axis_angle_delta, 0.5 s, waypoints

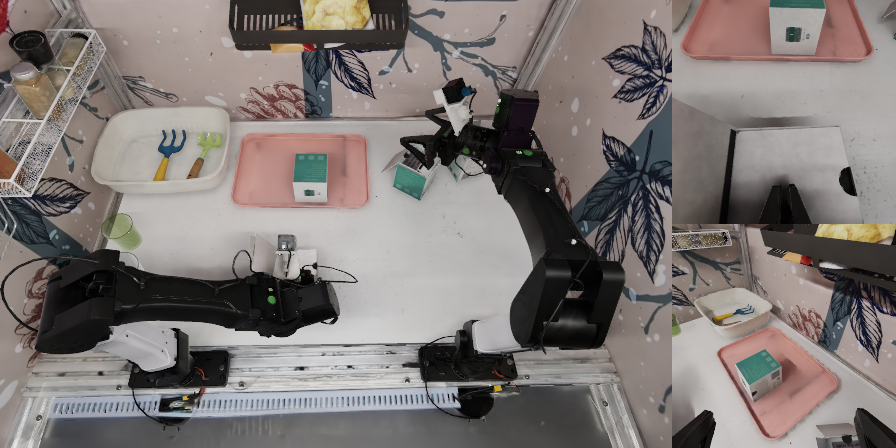R 392 -198 314, 60 75 -27, 78 -63 -1, 89. L 180 64 112, 80 -3 -60, -3 -100 1, 3. Camera -172 -15 867, 53 -2 -85, -2 -100 1

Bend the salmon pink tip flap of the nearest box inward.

right position: 0.0 0.0 0.0
left position: -0.5 4.8 13.3; rotation: -0.10 0.98 -0.16 35.4; gripper: 0.2
